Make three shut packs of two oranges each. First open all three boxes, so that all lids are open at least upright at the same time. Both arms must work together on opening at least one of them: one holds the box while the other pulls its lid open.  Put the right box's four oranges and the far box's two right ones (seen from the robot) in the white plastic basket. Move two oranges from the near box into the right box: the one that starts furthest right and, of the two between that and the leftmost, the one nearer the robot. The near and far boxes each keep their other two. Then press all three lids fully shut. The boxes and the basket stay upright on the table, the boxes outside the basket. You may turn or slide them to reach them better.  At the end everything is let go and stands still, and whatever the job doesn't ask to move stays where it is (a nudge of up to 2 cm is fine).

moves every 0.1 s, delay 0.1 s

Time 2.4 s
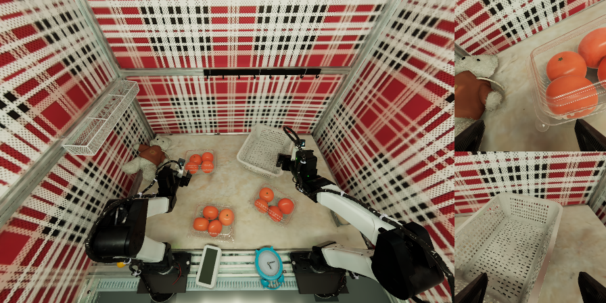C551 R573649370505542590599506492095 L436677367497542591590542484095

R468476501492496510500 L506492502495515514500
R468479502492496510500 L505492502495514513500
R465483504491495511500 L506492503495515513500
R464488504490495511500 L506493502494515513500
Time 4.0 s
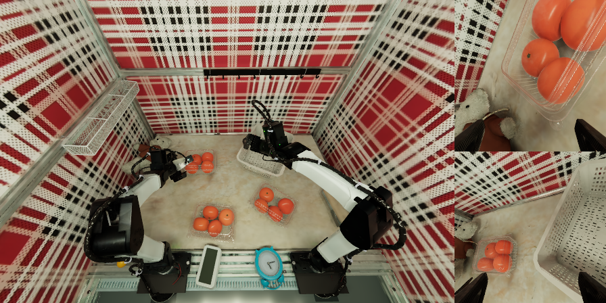C551 R528639378464560572588547505095 L438674372516569571543560432095

R458506507496496516500 L503502500489517507500
R457506509497496516500 L502502500488517506500
R456506509498497517500 L501502500488518506500
R458503509499497516500 L501502501488517505500
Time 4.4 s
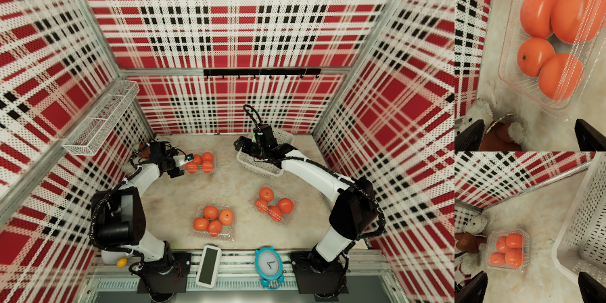C551 R517646379455561566582557503095 L437673375519576562527556422095

R456506507499497517500 L501502501488517505500
R456507507499497517500 L501502501487518505500
R458506507499497517500 L501502500488517504500
R458510506498497517500 L500501501487518504500
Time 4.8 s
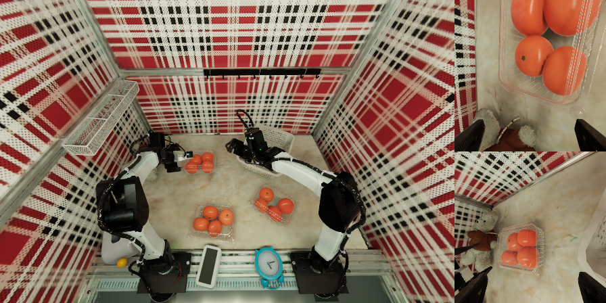C551 R506652380446557562574567503095 L436672379521583552511550414095

R459510505499497516500 L500501500487517504500
R461509504499497515500 L500501501487517503500
R470503502500498512500 L501503495489513501500
R474501502500499511500 L500503494489511500500
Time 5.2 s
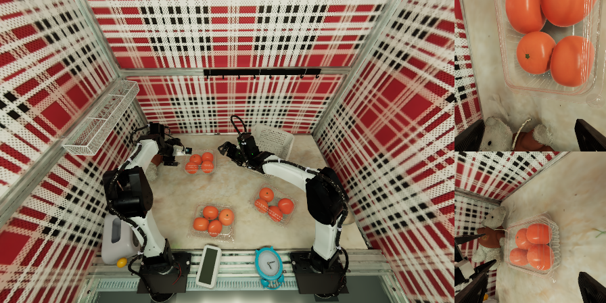C551 R496659380438553557566575501095 L435671384523588542494544410095

R477499503501499510500 L500502495490510499500
R478501502501499510500 L499500500492509499500
R479505501500498508500 L500501499492508499500
R482504501500499507500 L501502496492507498500
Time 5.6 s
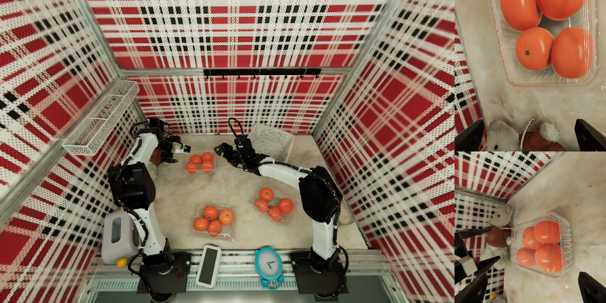C551 R490661380433549557560580501095 L433670386523591535486539409095

R484503501500499506500 L501502496492506498500
R485503500501499506500 L501503495492506498500
R485503500501499505500 L501503496493505497500
R485503500501499505500 L501503496493505497500
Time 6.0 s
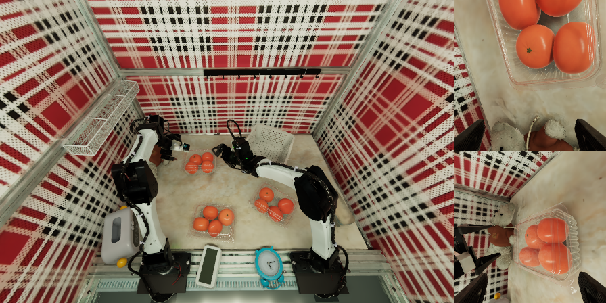C551 R487662380431546556556583501095 L432669388523592532481536409095

R488504500500499504500 L501503494493504497500
R491503500500499503500 L502503493494503497500
R493501501 L504504491494502497500
R493500501 L504504491495502496500
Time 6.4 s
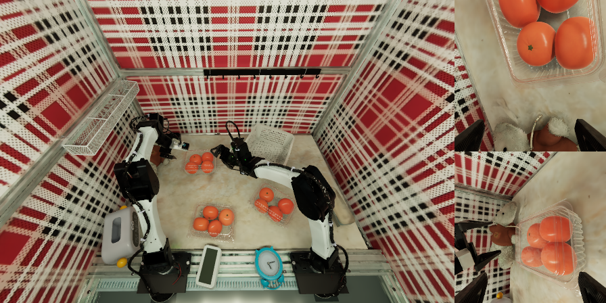C551 R485663380430545555554584500095 L432668389524593529478534409095

R494500501 L503504493496501496500
R494500501 L503504494496501497500
R494500501 L503503495497501497500
R495498500 L503502497498501498500
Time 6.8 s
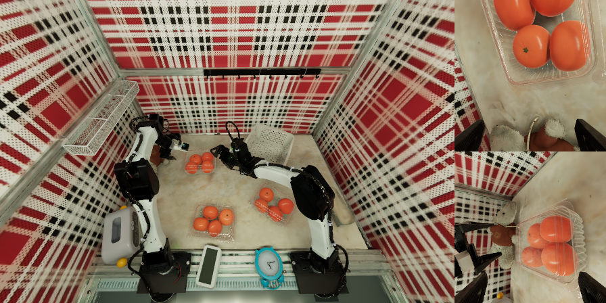C551 R485664380429545555554584500095 L432669388525593527478532408095

R497496501 L502501498
R498494502
R499495502
R500498501
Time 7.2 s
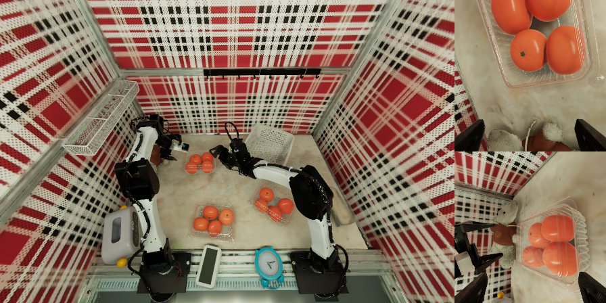C551 R484664380429544555553585501095 L433669387527593525477531408095

hold
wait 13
R502514498 L503511498
R503524497 L505519497
R503531496 L507525496
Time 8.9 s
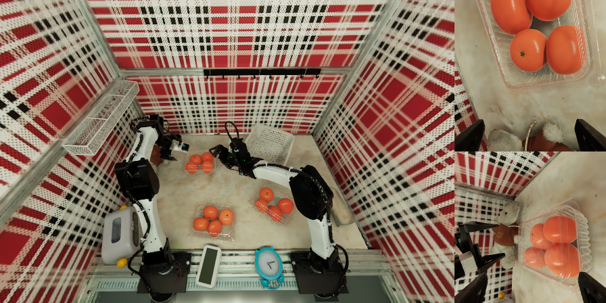C551 R484665379429543555552585502095 L433673387527593523478530407095

R501528497 L507514499
R499521499500501501500 L506503504505500501500
R498513500 L506497505505500501500
R497510500 L507495503505500501500
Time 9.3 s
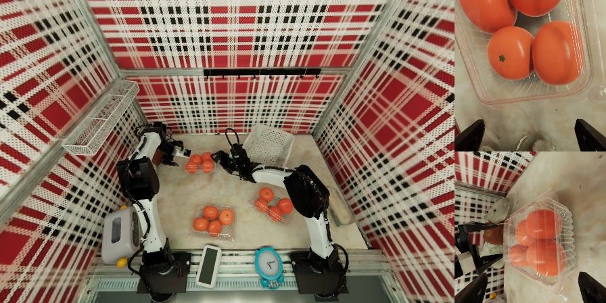C551 R485673379429545554554584500095 L433681385528594521478528407095

R497511500 L507494502504500501500
R497512499 L507495500503500500500
R498512499 L506493501503500500500
R498512498 L506494500
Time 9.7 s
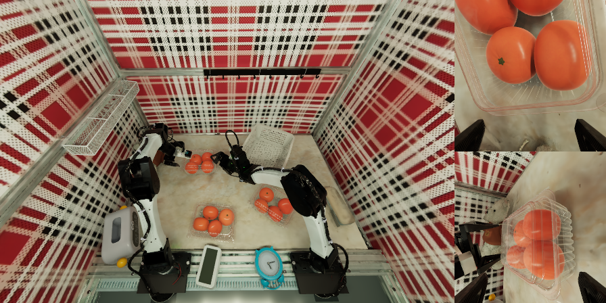C551 R484676379429543555552585501095 L434683386528593522477529407095

R498512498 L507495499
R498509498 L507494498
R499507499 L507493498
R499505499 L506491499
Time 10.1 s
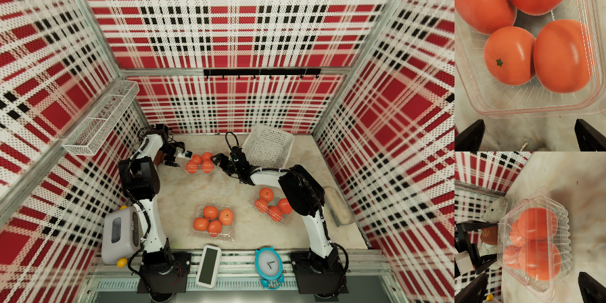C551 R484678379428543555552585501095 L434684386528593522477529407095

R500504499 L505490499
R500504499 L505490499
R500505499 L505490498
R500505499 L505490499
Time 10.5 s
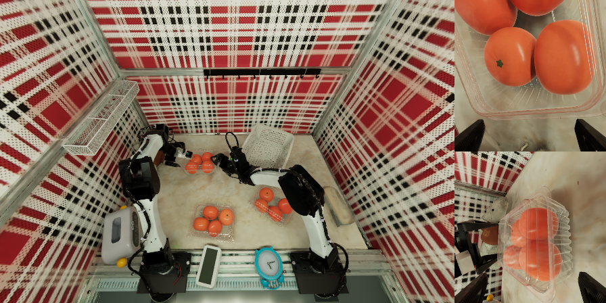C551 R484678379428543555552586501095 L435684386528593522477529407095

R500504499 L503490500
R500502499 L501492501
L499496500
hold
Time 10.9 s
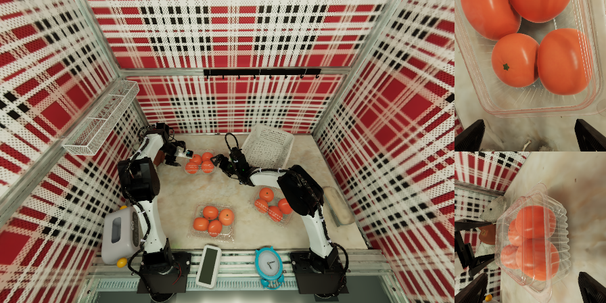C551 R484680378429543555552585501095 L436681386528593524477531408095

L499502499
L499502499
L499502500
hold
R494499500 L501502500
R488499500 L503503500
R483499500 L506502500
R479496502 L509501501
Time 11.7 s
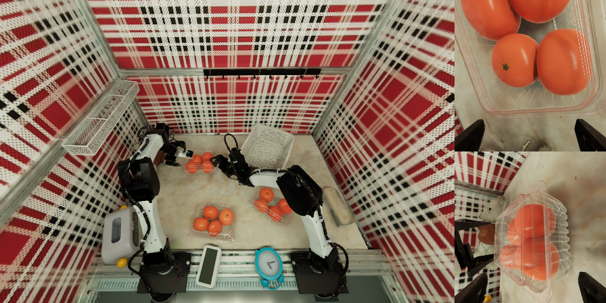C551 R481681377429544555553585500095 L436682386528593524477531408095

R477493503 L516499501
R476493504 L520498502
R480495503 L519498501
R478494498 L522498500
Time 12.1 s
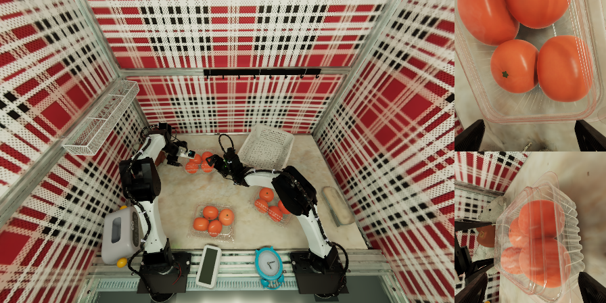C551 R477681380431544557554584500095 L438682386525594525477530408095

R479487493500497501500 L522492499504501496500
R480480490499495502500 L522485498508501494500
R485480484499494503500 L527486493505503492500
R490480479500493504500 L532488492503505491500
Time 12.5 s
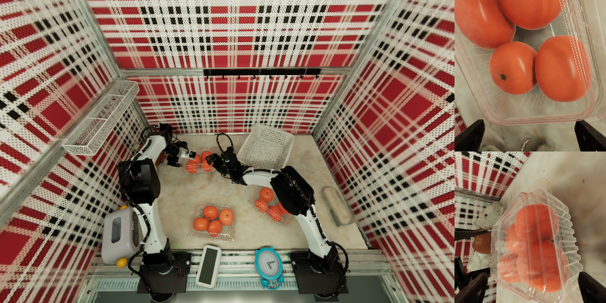C551 R477681381435546560556583497095 L438680384522593528478533408095

R497480472500492504500 L539493489499507489500
R503479467500491505500 L545499482495508487500
R506473465502490506500 L548500476493508485500
R507468466503490507500 L550500470491509484500
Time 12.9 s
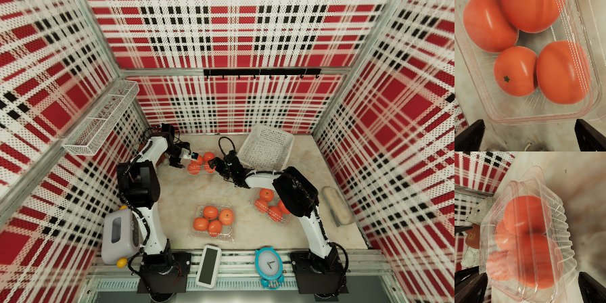C551 R482685375435550558558581495095 L444679382526593527476533409095

R508466466504490508500 L551499467490509483500
R508465468505490508500 L552498466489509483500
R507464471505490509500 L551498466489509483500
R506463474506490510500 L549498466489508483500
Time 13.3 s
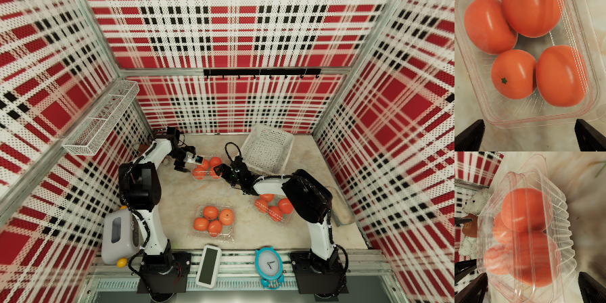C551 R490686365435552555560580494095 L453680374535592518472529408095

R502462478506490510500 L545497469489507484500
R499462480507490510500 L542496472490506485500
R492463487507490510500 L534497480491504487500
R486464492507490510500 L528499485492503489500
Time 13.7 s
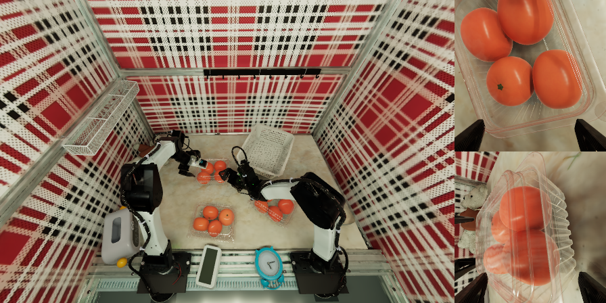C551 R497686359435553554560580494095 L460681367541591510469524408095

R482469496507491510500 L524497491485502493500
R482474496507491510500 L524497493478501495500
R482474496507492510500 L523498495477501496500
R482474497507492510500 L519505489476501497500
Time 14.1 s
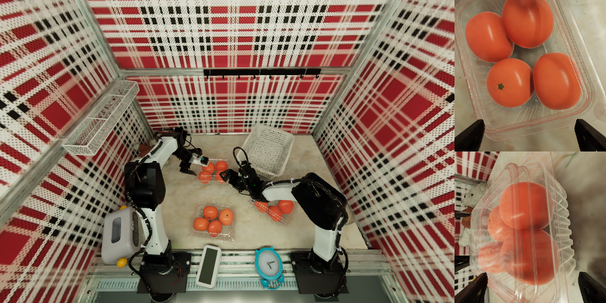C551 R498686358434552553560580495095 L463678370541591503469517406095

R482473497507492510500 L516508481475500498500
R482474497506492509500 L516509481475500499500
R482475497506492509500 L515512481477500499500
R482475497505492508500 L515514480478500500500
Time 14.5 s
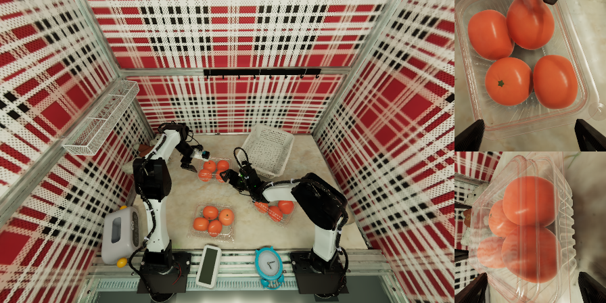C551 R497686358433551554558581497095 L463676371540591493469506405095

R484476497505492508500 L514514479481500499500
R485477498505493507500 L515513479483500498500
R488478498505493507500 L514503479488500496500
R491478500505495507500 L514492483494500494500
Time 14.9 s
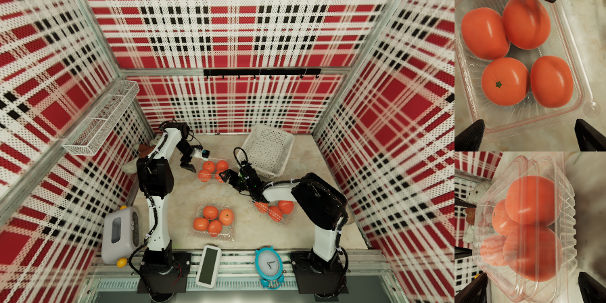C551 R495684357429548551556583500095 L463676370538591487469499405095

R503487503503499503500 L506492487496500495500
R514495506 L496490491498500496500
R526500508500504497500 L485488494499500497500
R536503508499504496500 L475490492499500497500
